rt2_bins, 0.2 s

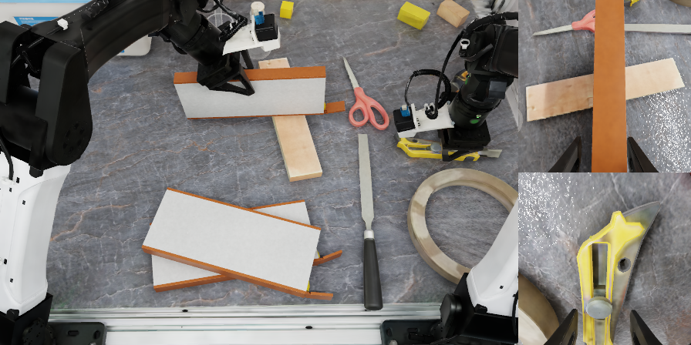R 346 -368 22, 0 -1 -100, 100 -5 0, 46. L 427 -5 105, -2 -63 -78, -100 3 0, 42. Camera -119 -8 727, 50 -2 -87, -1 -100 2

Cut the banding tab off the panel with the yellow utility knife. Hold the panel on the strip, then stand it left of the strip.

0 128 128 128 128 128 128 130 128 128 128 128 128 128 143
